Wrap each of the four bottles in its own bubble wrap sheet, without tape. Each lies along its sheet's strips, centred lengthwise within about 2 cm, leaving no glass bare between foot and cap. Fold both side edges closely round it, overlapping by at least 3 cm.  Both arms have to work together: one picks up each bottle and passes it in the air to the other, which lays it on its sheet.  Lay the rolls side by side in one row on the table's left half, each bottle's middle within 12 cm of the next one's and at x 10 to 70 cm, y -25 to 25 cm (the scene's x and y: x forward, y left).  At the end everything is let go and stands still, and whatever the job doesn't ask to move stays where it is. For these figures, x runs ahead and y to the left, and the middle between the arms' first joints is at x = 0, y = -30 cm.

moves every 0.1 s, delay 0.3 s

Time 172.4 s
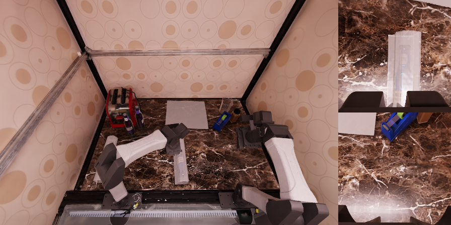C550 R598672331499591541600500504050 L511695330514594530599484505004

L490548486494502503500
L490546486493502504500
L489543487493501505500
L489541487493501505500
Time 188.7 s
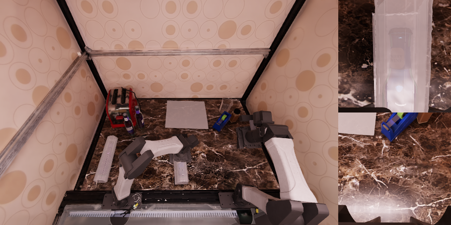C550 R598672331499591541600500504050 L519719328499597523600500503074

L515486502503500496500
L515487503503500496500
L515487502503500496500
L515487502503500496500
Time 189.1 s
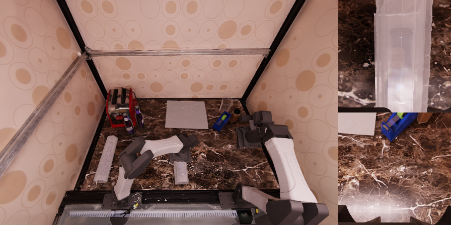C550 R598672331499591541600500504050 L518718328498597522600501504074

L515487502503500496500
L513488503503500496500
L509491503502499497500
L507493503502499498500
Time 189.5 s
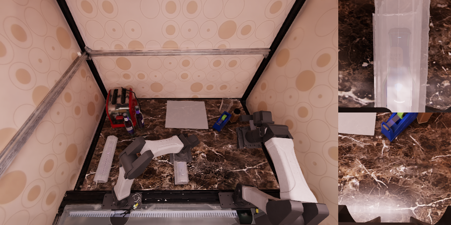C550 R598672331499591541600500504050 L519718327499597523600500504074

L505495503
L503497502
hold
hold
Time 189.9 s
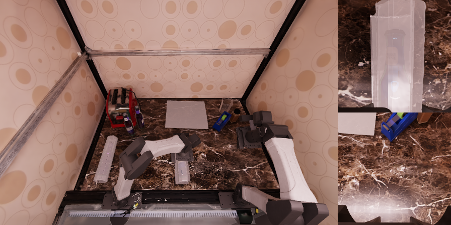C550 R598672331499591541600500504050 L522716328501597524600498504074

hold
hold
hold
hold
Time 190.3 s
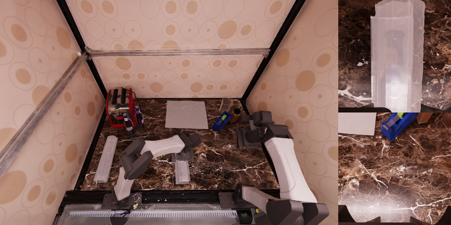C550 R598672331499591541600500504050 L522715328501597525600498504074

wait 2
L497500500
L494501499
L492501499
L490502499
L489505499
L489507499
L489506499
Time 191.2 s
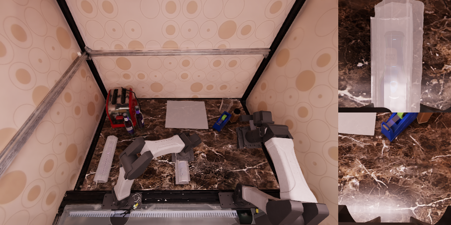C550 R598672331499591541600500504050 L522715328501597525600498504074

L489507498
L488509498
L488509498
L487508497
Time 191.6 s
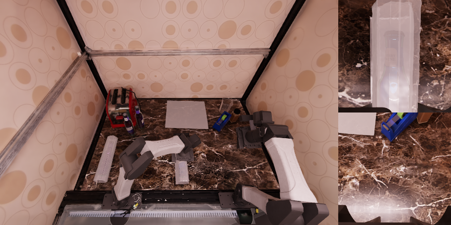C550 R598672331499591541600500504050 L522716328502597525600497504074

L487506497
L487505497
L487505497
L487505497
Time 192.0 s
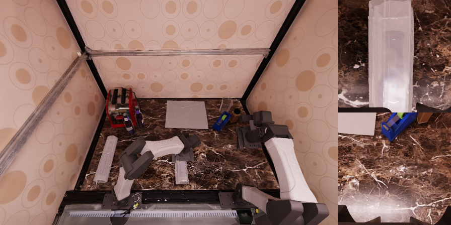C550 R598672331499591541600500504050 L523718329503597526600496504074

L489504496
L491504497
L492504498
L494503499
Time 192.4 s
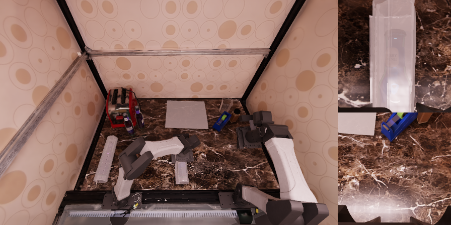C550 R598672331499591541600500504050 L522718328503596526600496504074

L495503499
L497503499
L498502499
L498502499
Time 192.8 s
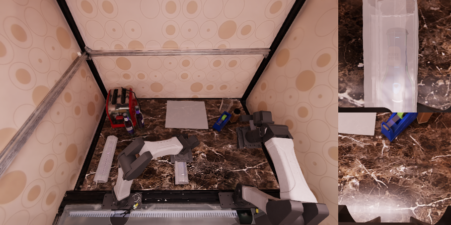C550 R598672331499591541600500504050 L521718328502597526600497504074

L498502499
L498502499
L498502499
L498502499
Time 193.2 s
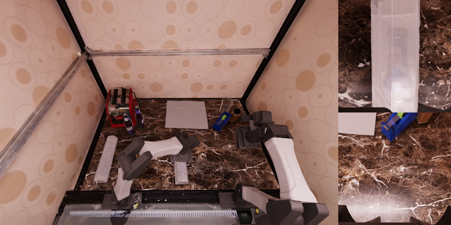C550 R598672331499591541600500504050 L520718328502597526600497504074

L499502499
L499502500
L499502500
L499502500
L499502500
L499499500499500503500
L499496500499500507500
L502493502500500508500
L512488508503500506500
L516485510505500505500
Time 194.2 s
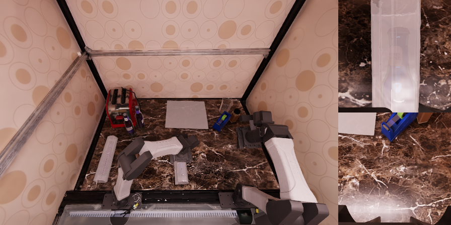C550 R598672331499591541600500504050 L518718327499597523600500504073

L517484512506500505500
L519486511507500501500
L520490511507500498500
L519491510507500496500
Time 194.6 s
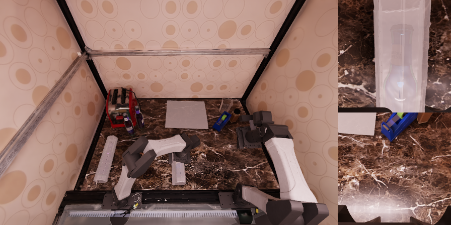C550 R598672331499591541600500504050 L515717325486597518599514503073

L519491509506500496500
L519491508506500496500
L520491508506500495500
L516493505505500496500
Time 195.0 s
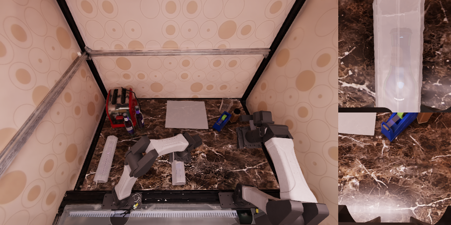C550 R598672331499591541600500504050 L515716326482597519598517503073

L511496503503500497500
L508498502
L505499502
L503500501
